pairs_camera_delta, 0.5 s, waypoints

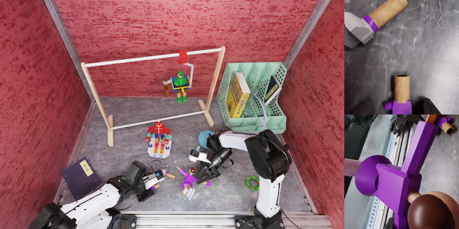R 115 290 799, -70 71 -9, -19 -6 98, 14. L -95 342 849, 46 35 82, 44 71 -55, 55. Camera 890, 2 -63 -77

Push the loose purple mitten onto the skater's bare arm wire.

R: position x=+0 y=+0 z=+0 rotation rx=-0.1 ry=+0.0 rz=+0.0 grip=-14 | L: position x=+0 y=+0 z=+0 rotation rx=-0.6 ry=-0.3 rz=-0.8 grip=-55
